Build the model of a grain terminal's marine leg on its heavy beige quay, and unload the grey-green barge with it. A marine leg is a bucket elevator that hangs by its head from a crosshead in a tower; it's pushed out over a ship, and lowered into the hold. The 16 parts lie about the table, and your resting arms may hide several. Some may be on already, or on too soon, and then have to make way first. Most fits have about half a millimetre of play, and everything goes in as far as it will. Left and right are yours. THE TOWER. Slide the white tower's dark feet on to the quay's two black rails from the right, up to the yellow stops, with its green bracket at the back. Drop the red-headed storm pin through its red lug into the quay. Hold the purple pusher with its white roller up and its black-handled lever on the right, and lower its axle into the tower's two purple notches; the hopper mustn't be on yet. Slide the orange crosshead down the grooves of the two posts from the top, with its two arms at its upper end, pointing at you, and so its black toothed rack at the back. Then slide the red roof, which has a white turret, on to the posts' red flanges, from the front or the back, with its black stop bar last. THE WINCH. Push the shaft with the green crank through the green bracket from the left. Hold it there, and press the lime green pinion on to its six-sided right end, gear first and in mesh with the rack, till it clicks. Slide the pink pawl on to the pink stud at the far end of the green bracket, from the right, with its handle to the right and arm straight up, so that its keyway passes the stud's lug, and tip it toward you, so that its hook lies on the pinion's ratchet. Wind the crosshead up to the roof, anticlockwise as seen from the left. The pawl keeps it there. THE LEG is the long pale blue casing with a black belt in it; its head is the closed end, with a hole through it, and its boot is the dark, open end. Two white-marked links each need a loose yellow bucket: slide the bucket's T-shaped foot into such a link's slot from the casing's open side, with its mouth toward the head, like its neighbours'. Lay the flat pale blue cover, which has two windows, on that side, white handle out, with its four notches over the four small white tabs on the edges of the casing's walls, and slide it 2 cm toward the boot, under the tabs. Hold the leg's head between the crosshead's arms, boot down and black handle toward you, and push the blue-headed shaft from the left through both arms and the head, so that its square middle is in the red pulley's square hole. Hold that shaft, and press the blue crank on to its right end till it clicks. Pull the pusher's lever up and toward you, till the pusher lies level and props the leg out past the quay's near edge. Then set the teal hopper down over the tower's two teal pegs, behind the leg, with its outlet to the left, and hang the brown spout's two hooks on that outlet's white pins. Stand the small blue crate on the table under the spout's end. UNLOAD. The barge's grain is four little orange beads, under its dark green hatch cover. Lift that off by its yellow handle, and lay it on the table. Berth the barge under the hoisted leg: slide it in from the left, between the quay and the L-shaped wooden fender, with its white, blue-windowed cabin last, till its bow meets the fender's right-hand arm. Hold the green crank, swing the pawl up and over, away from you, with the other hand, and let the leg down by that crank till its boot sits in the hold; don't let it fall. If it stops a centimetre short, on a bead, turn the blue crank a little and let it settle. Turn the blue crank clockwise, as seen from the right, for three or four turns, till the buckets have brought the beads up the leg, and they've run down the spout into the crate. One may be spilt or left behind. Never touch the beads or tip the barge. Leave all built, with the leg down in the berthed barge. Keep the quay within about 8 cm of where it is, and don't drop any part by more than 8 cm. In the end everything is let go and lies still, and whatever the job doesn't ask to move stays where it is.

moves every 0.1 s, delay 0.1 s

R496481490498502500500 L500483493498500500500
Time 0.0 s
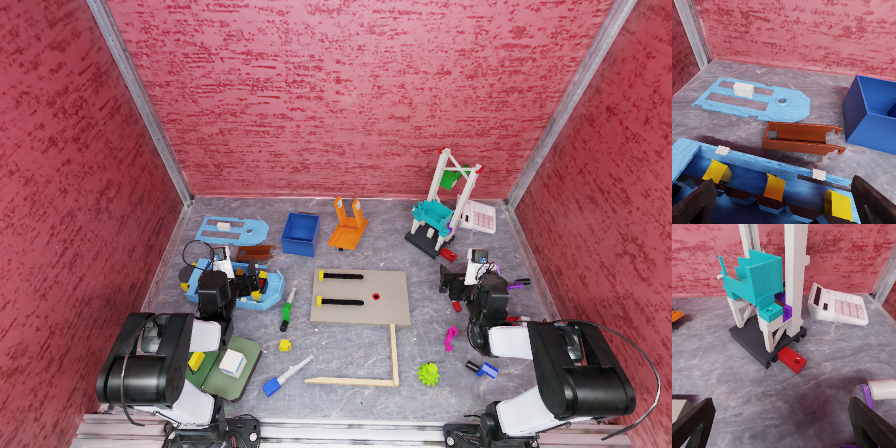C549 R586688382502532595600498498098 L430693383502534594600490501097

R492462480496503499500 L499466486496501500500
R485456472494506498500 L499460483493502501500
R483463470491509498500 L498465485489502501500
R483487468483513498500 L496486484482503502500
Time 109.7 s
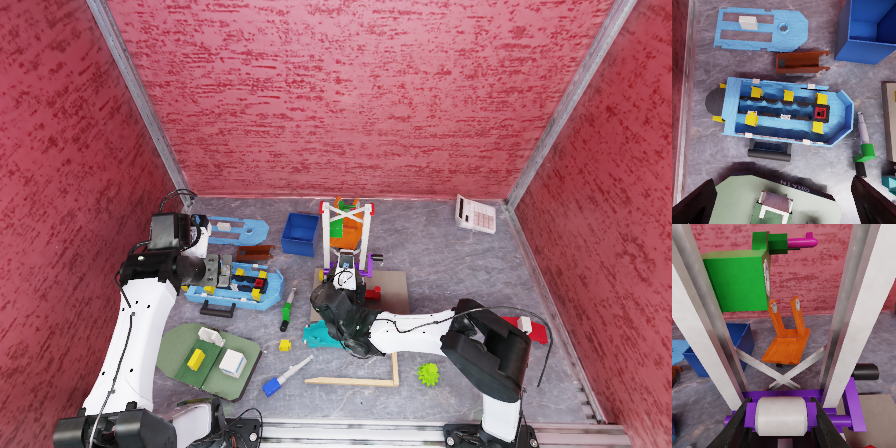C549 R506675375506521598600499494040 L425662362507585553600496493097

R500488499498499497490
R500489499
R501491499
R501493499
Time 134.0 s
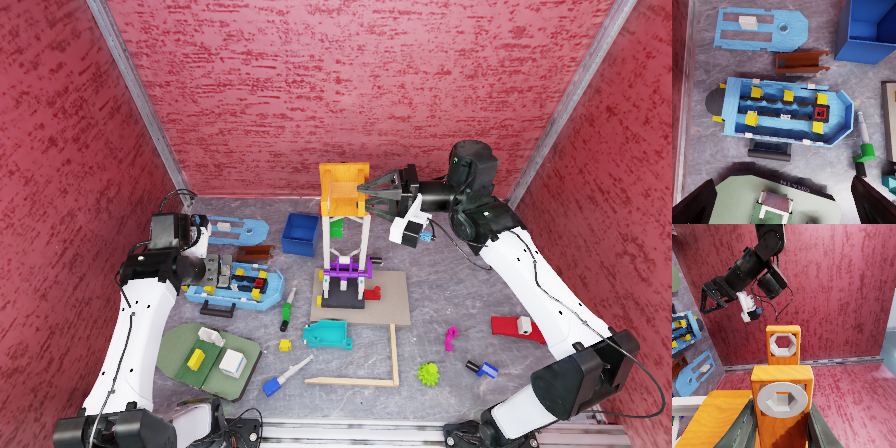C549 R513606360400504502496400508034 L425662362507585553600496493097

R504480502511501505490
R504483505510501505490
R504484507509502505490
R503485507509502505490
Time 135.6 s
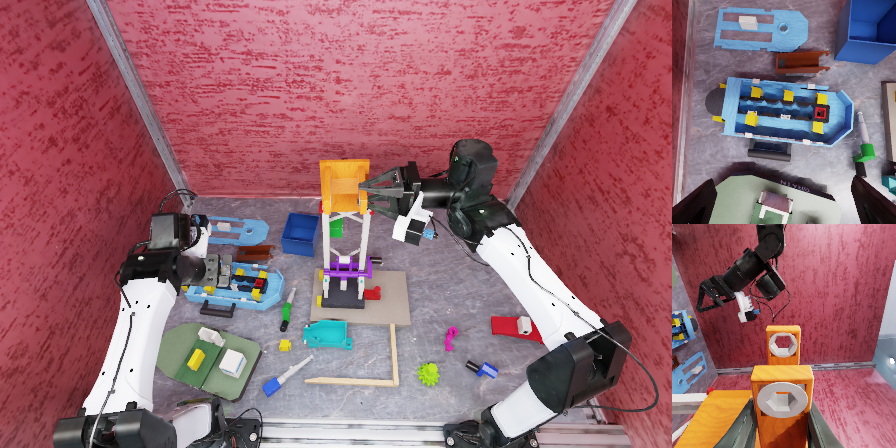C549 R514606362400502499498400504034 L425662362507585553600496493097

R502490498505500502490
R502493493502498501490
R501496493500497500490
R501498493499497499490
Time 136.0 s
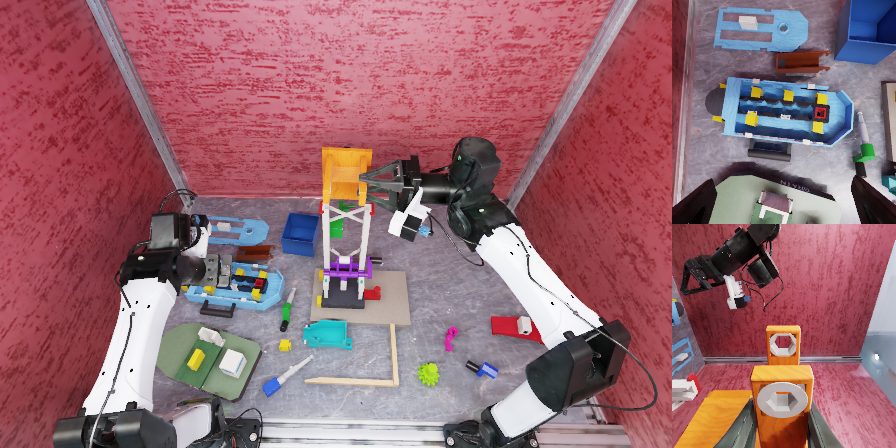C549 R514603365400499505501400497034 L425662362507585553600496493097

R501499493499497499490
R501502495498498499490
R500503496
R500503497
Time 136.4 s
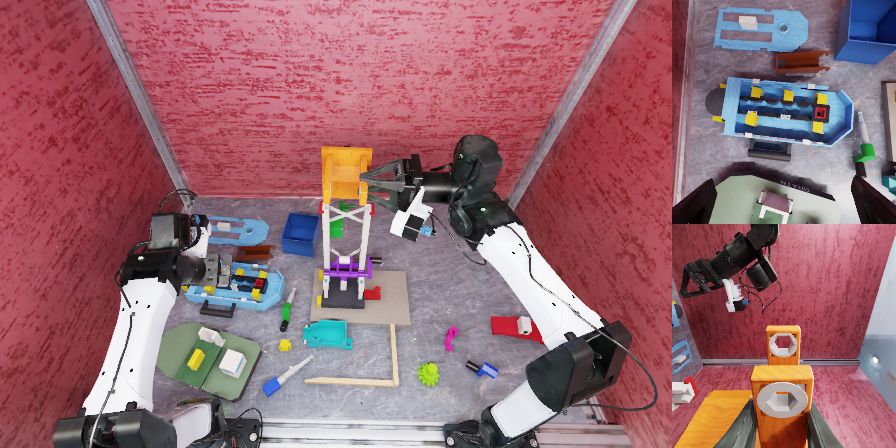C549 R514602364400499503501400496034 L425662362507585553600496493097

R501502498
R501501498
hold
hold
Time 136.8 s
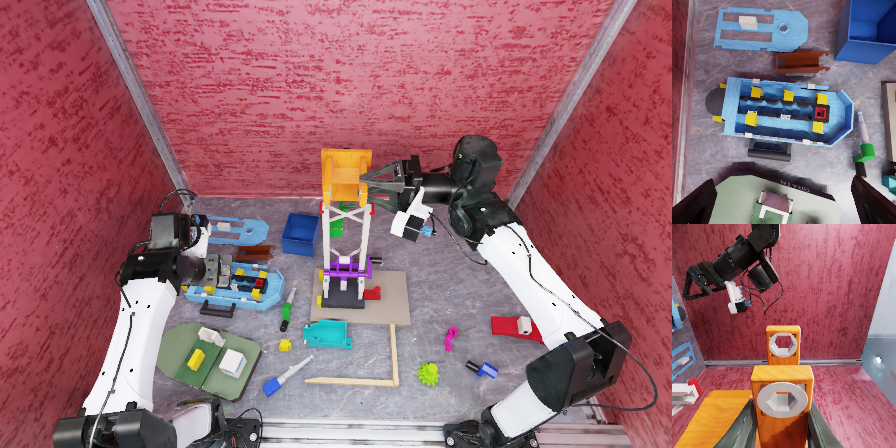C549 R514603364400500503500400498034 L425662362507585553600496493097

hold
R502502497
R503505497
R502504498
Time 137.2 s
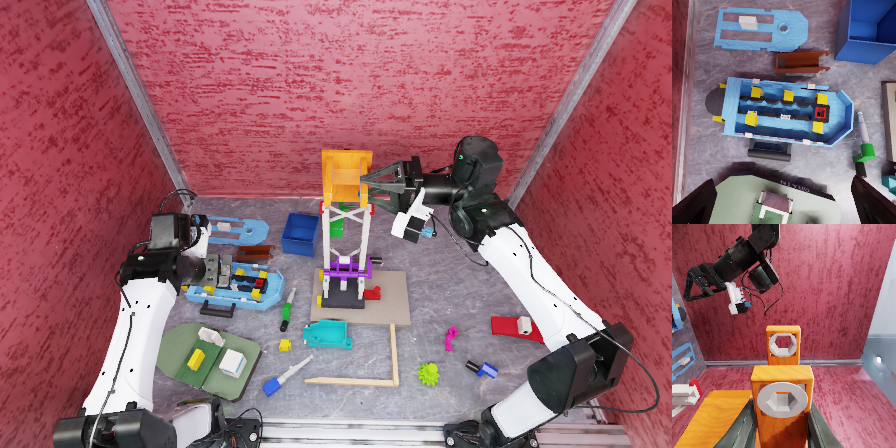C549 R515603363400500503500400498034 L425662362507585553600496493097

hold
R500502501
R500504501
R500505501
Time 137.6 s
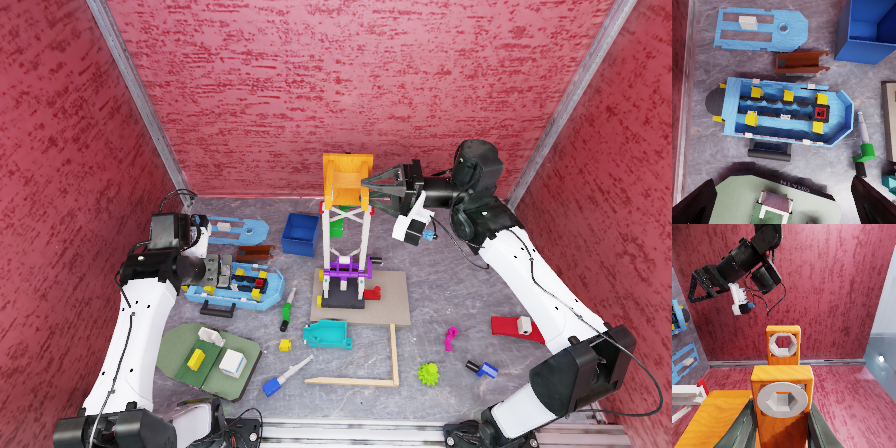C549 R515605363400500503500400499034 L425662362507585553600496493097

R500504501
R500504500
R501502500503501501490
R500500500503501501490
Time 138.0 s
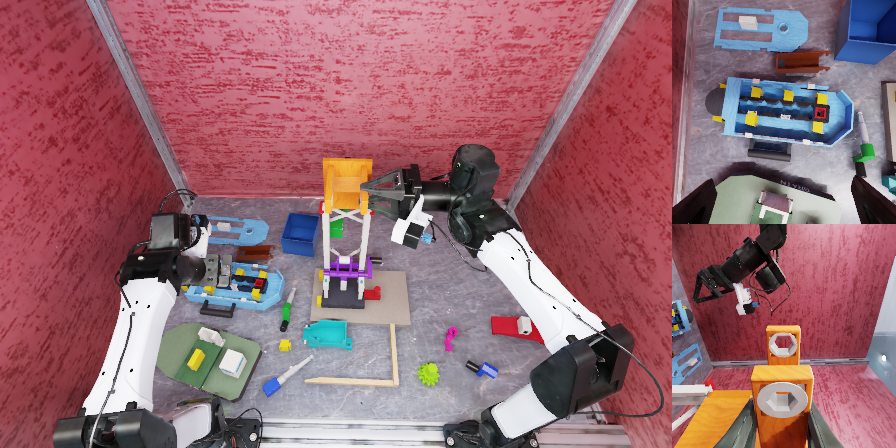C549 R515608363400501503499400500034 L425662362507585553600496493097

R500497500503501501490
R500497500503501501490
R500497500
R500498501
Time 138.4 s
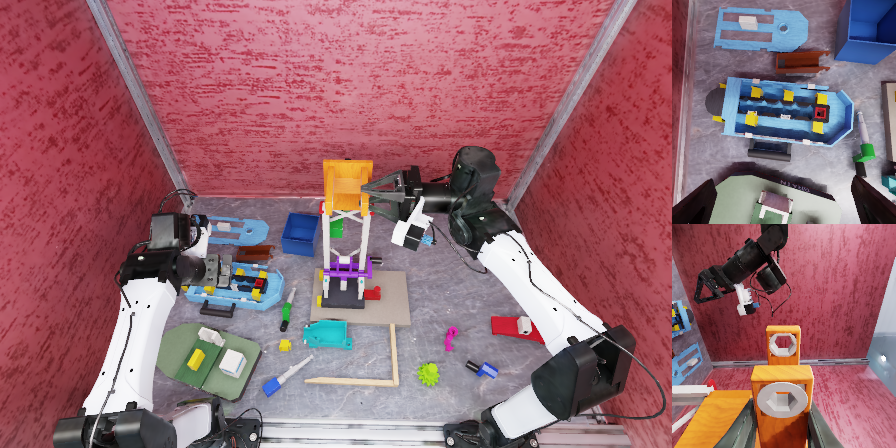C549 R515608363400500503500400500034 L425662362507585553600496493097

R500498501
hold
hold
hold
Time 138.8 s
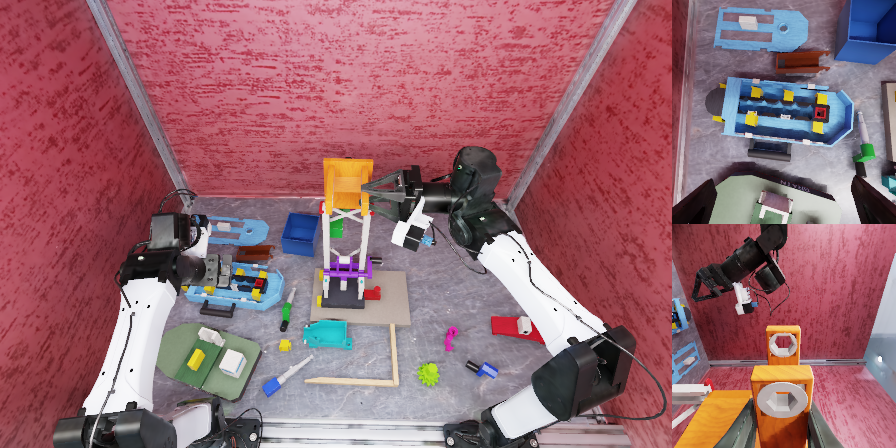C549 R515607363400500503500400498034 L425662362507585553600496493097

hold
hold
hold
R499500501
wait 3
R499501501
R499503501
R500504501
R500506501
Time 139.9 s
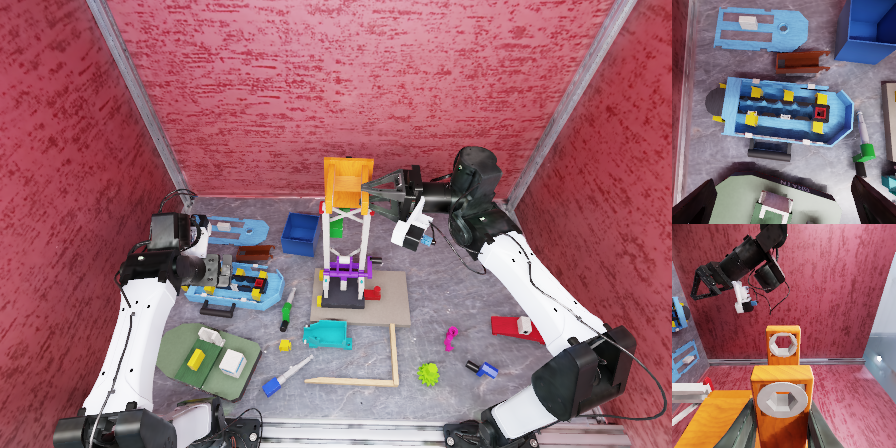C549 R515607363400500504500400497034 L425662362507585553600496493097

R500508501
R499509501
R500509500
R500509500
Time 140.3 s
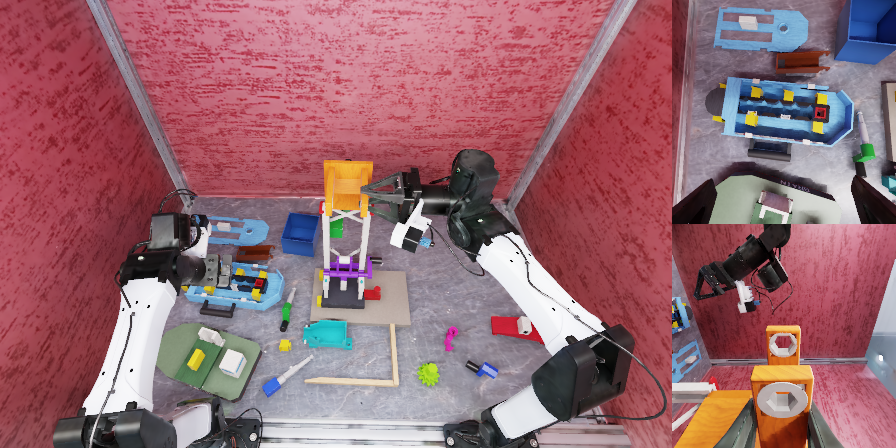C549 R515609363400500504500400498034 L425662362507585553600496493097

R500508499
R500509500
R500510500
R500510501
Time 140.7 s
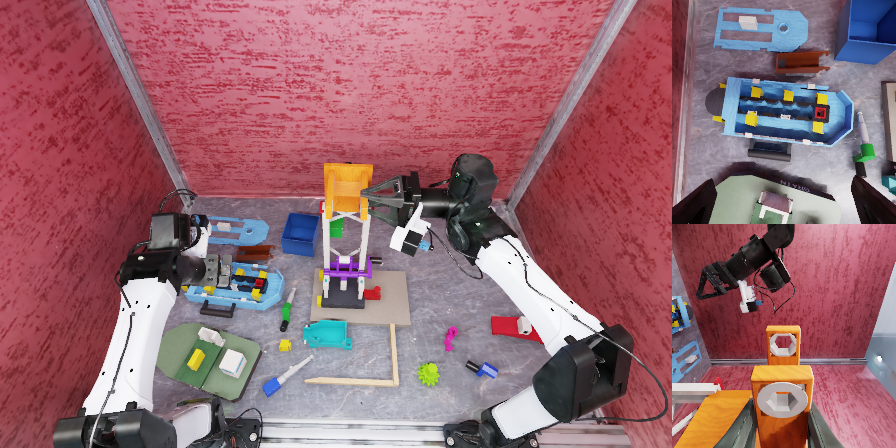C549 R515611363400499504501400497034 L425662362507585553600496493097

R499509501
R499509502
R499509502
R500508503
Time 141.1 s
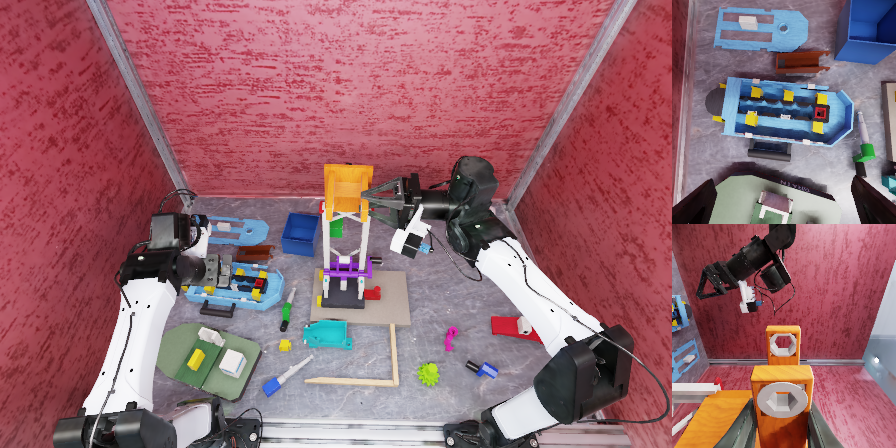C549 R515612363400499503501400495034 L425662362507585553600496493097

R500508503
R499508503
R499508502
R499508503
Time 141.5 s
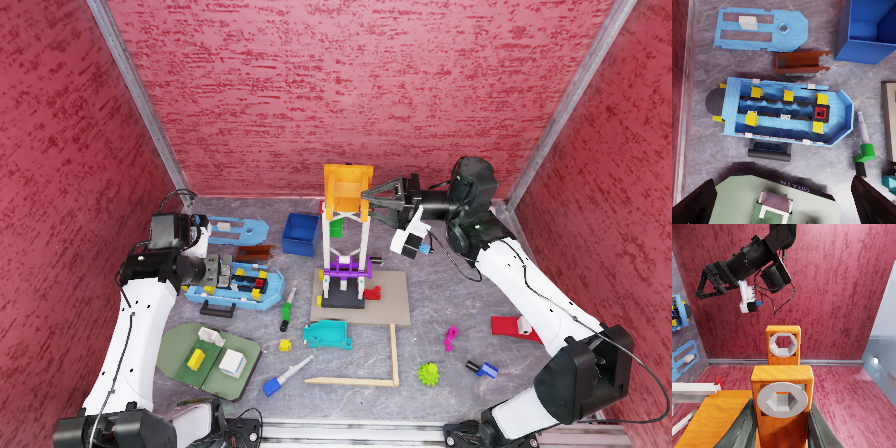C549 R515612363400499503501400495034 L425662362507585553600496493097

R500507503497501499490
R499507503497501499490
R499507503497501499490
R499506503497501499490
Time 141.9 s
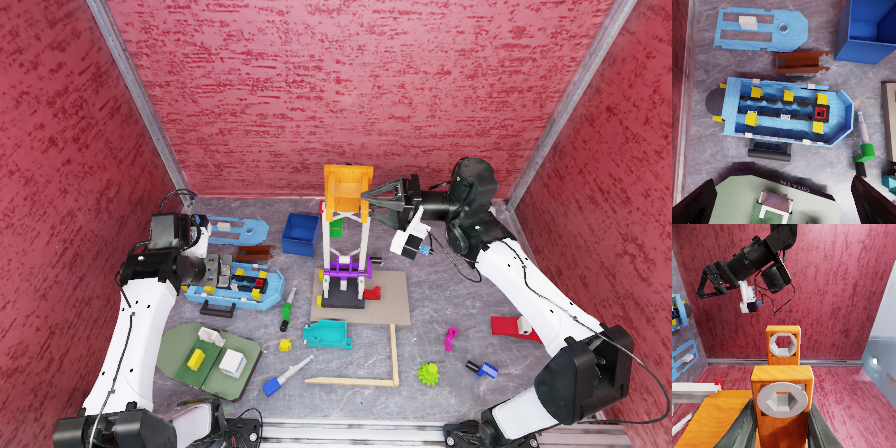C549 R515612362400498503501400494034 L425662362507585553600496493097

R500506504497501499490
R500506504497501499490
R500506503497501499490
R499506503497500499490
R500500500500500500490
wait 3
R500500500500500500514
R500500500500500500511
R500500500500500500510
R500493496503498501500
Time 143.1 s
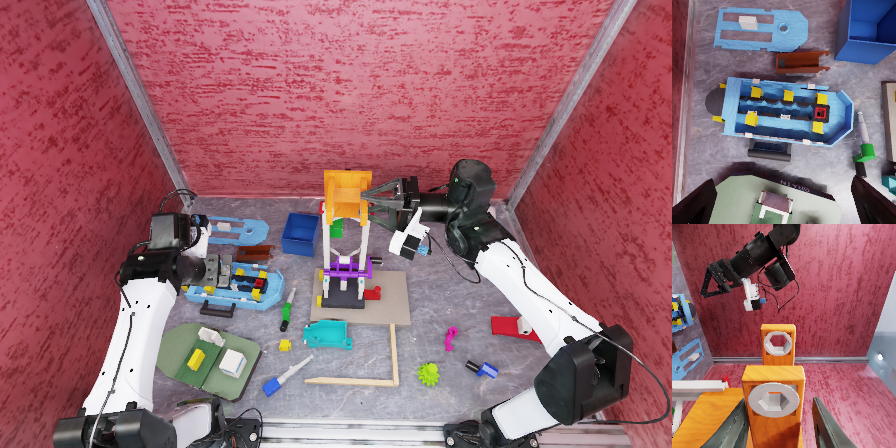C549 R515614363400500505500400498045 L425662362507585553600496493097

R500489495505498502500
R500489495505498502500
R500504496505498502500
R500519496504498502500
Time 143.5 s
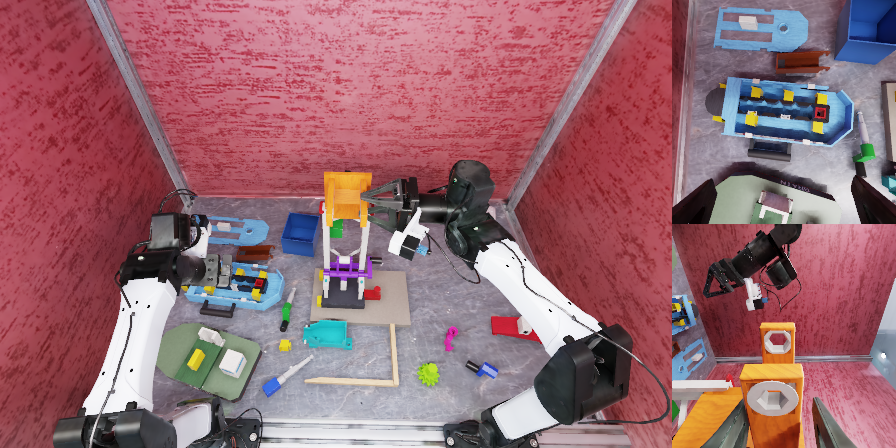C549 R515615363400500505500400498045 L425662362507585553600496493097

R500533497503498501500
R500540497
R500537497503499501500
R500536498504499502500
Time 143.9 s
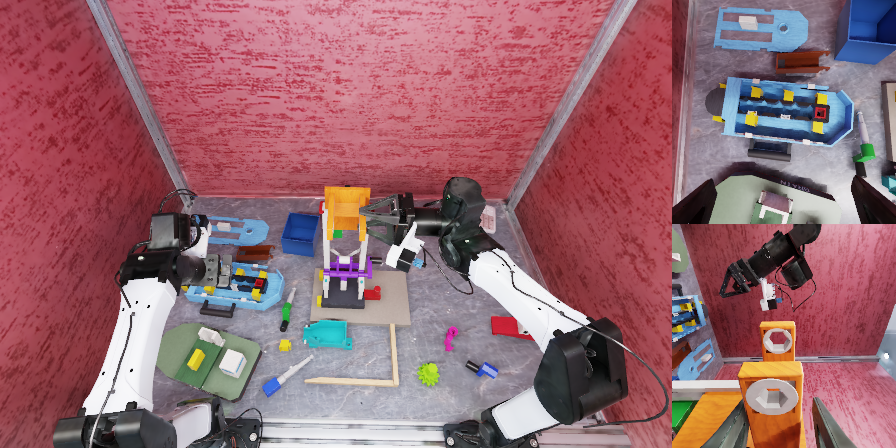C549 R515627363400500505499400499045 L425662362507585553600496493097

R500538499503499501500
R499539500503499501500
R499540500
R499540499503499501500
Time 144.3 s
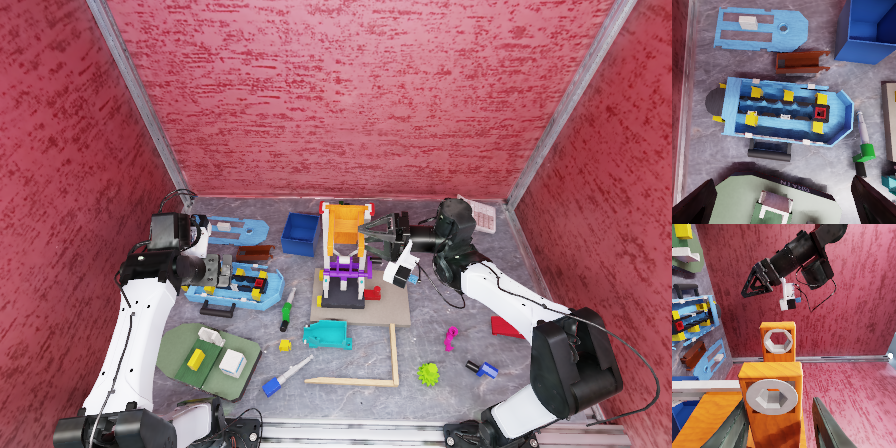C549 R516641363400501505499400499045 L425662362507585553600496493097

R499537499503499502500
R499531499503499502500
R499523499504499502500
R499517498503499502500
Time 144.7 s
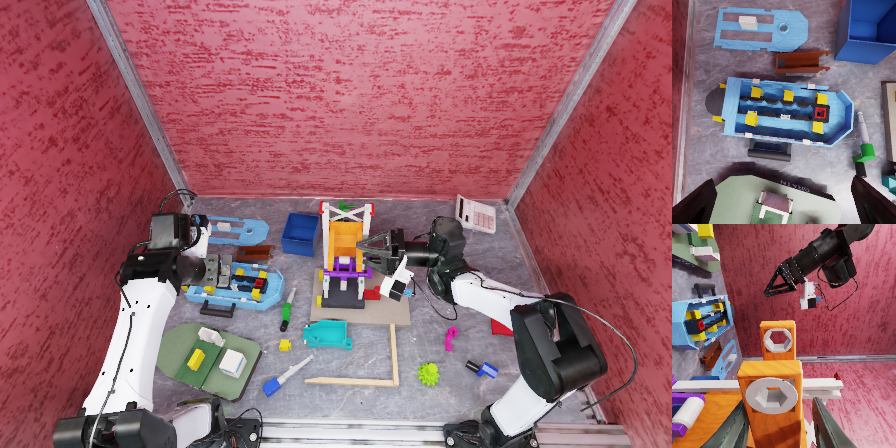C549 R516654364400501505499400500045 L425662362507585553600496493097

R499513498503499501500
R499513498
R499512498
R500509497
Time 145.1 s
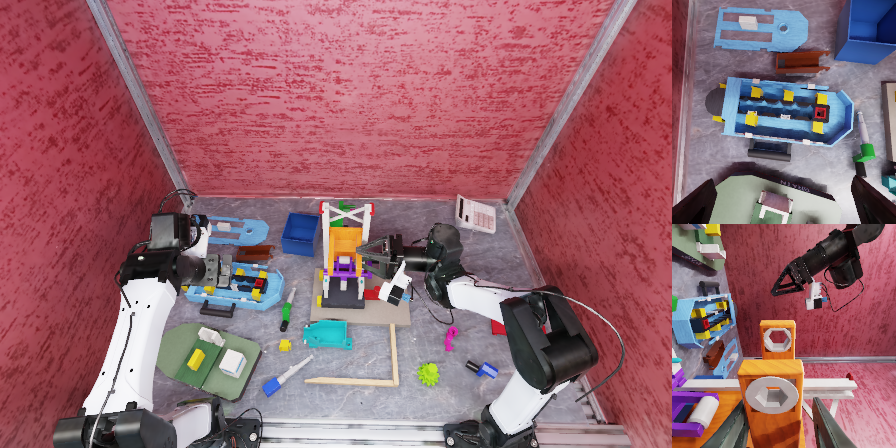C549 R515659364400500505500400497045 L425662362507585553600496493097

R500509497
R500509497
R499512498
R499513498
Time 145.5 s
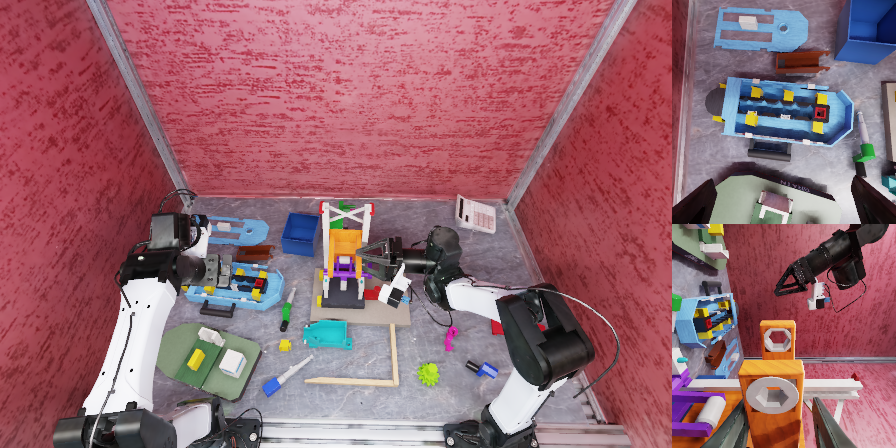C549 R516661364400500505500400497045 L425662362507585553600496493097

R499510497
R500506497
R500505497
R499505497
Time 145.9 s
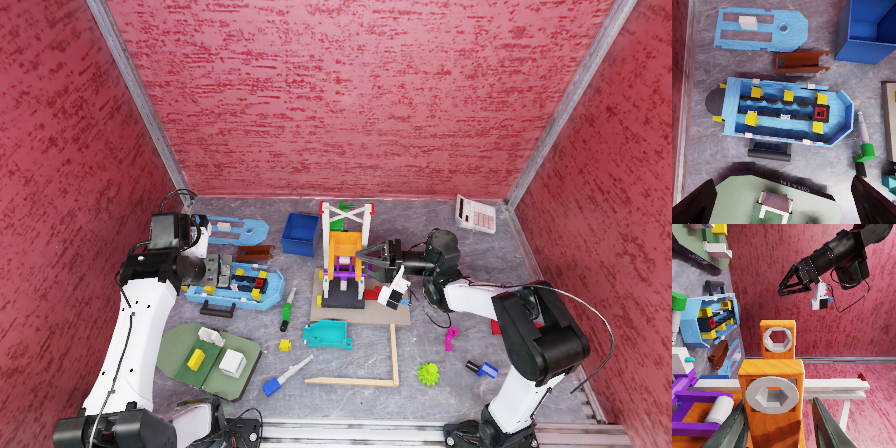C549 R515663364400500505500400497045 L425662362507585553600496493097

R499505497
R500505497
R499504498
R499504498
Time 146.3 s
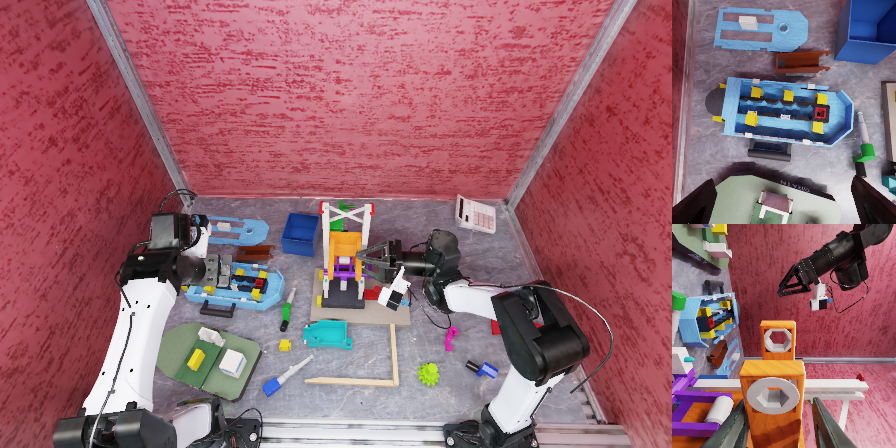C549 R516663364400499504501400496045 L425662362507585553600496493097

R499504499
R500504499
R500503500
R500502500
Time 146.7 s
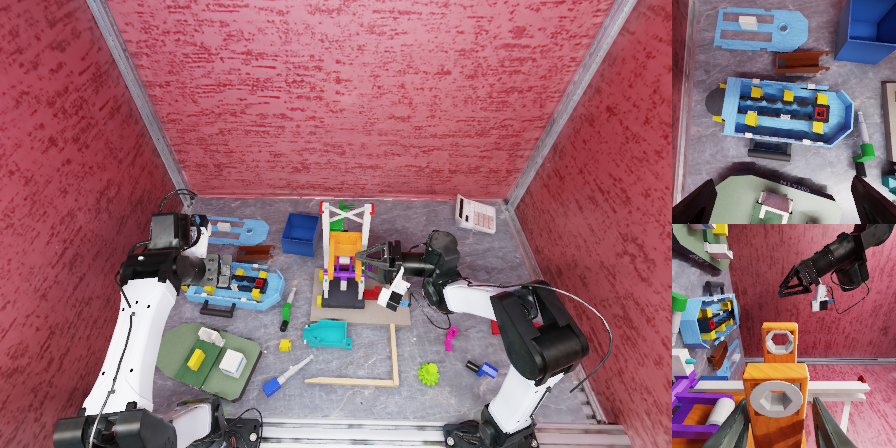C549 R515663363400499504500400496045 L425662362507585553600496493097

hold
hold
R515502500
R530502499
R541500498499501500500
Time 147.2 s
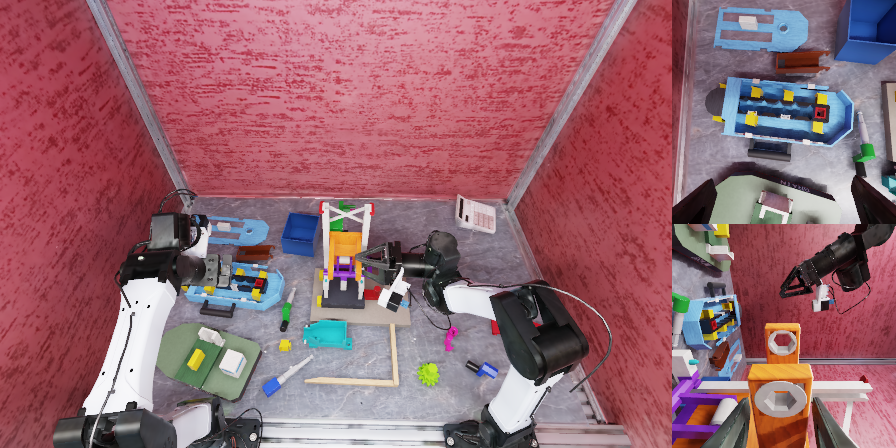C549 R517665363400500504500400497045 L425662362507585553600496493097

R546495497500501501500
R543491492495504504500
R539484487493507507500
R536481485490511510500
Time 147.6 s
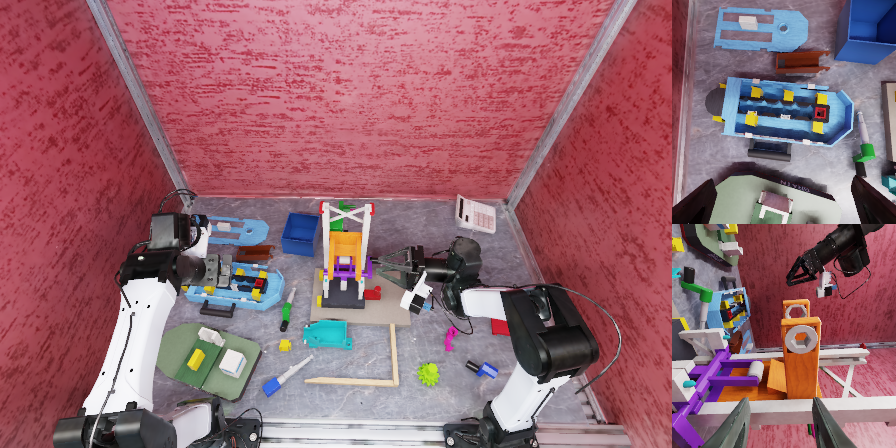C549 R531668363400500510500400505045 L425662362507585553600496493097

R536478486489513511500
R536477488488515512500
R536476491487517512500
R537477493486518512504
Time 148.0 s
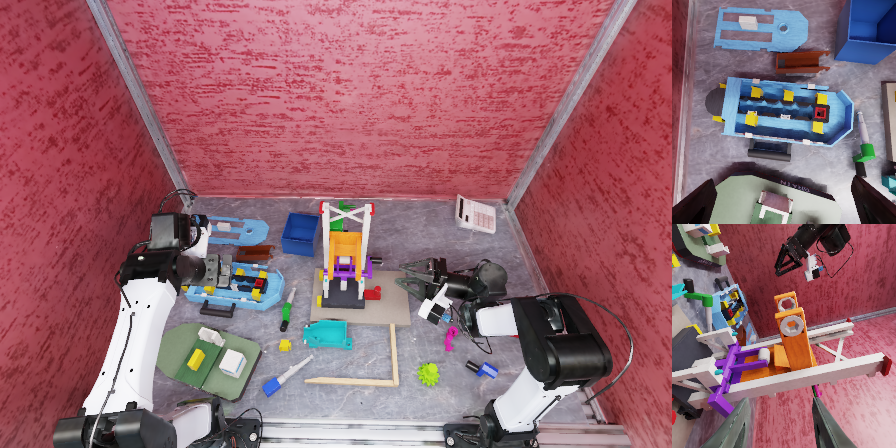C549 R541668357403495522510403520045 L425662362507585553600496493097

R537479494486519512500
R538482495485519513500
R538485495483519513500
R538486495483519513500
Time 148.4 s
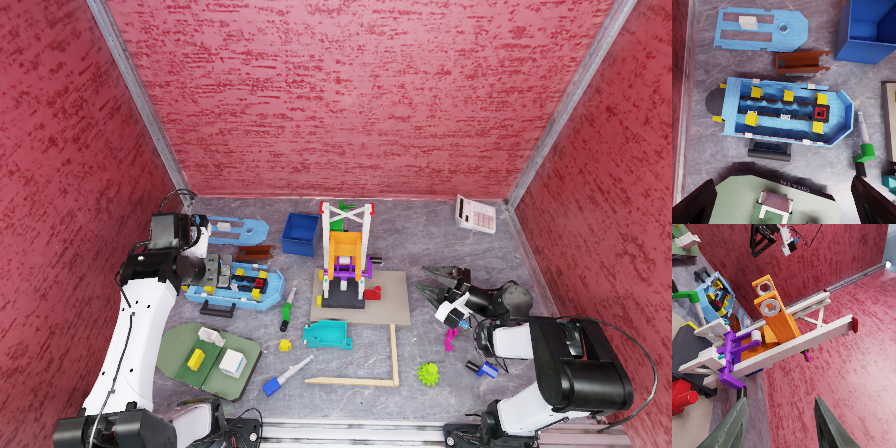C549 R552665354409490541524409532048 L425662362507585553600496493097

R538487495482519513500
R538491495481519513500
R539495496479519513500
R539500496477519514500
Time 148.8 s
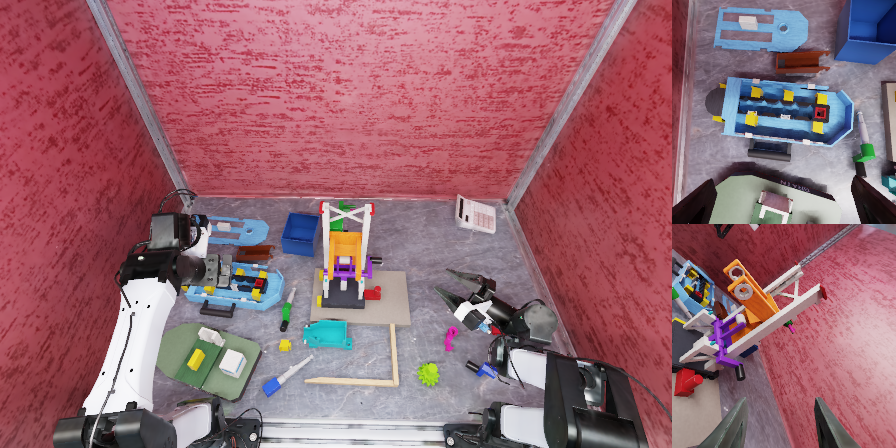C549 R562660350420489558540417539048 L425662362507585553600496493097

R539504496476518515500
R539514497476518516500
R540521496476518517500
R539527495477518517500
